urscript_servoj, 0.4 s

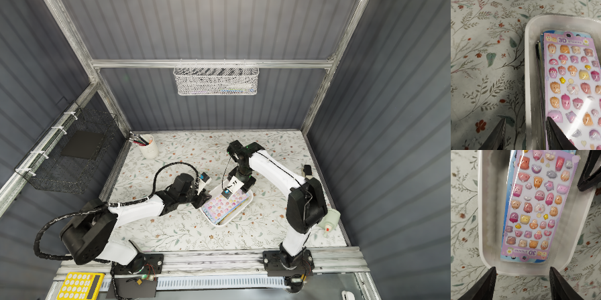R joints 32 99 86 -74 -8 -107, 263 -113 137, -5 15 -99, 67 74 8, 58. L joints -40 85 38 4 12 3, 270 33 70, 41 -61 -67, -77 -63 11, 40. Camera -126 -47 876, 64 -1 -77, -2 -100 0
servoj([0.5505, 1.7351, 1.4983, -1.2922, -0.1452, -1.8617]) # right
rq_move(95) # right
servoj([-0.7034, 1.4921, 0.6595, 0.0762, 0.2026, 0.0437]) # left
rq_move(143) # left

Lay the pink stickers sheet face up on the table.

rq_move(96) # right
servoj([-0.7069, 1.5149, 0.6211, 0.1629, 0.2169, 0.0539]) # left
rq_move(171) # left
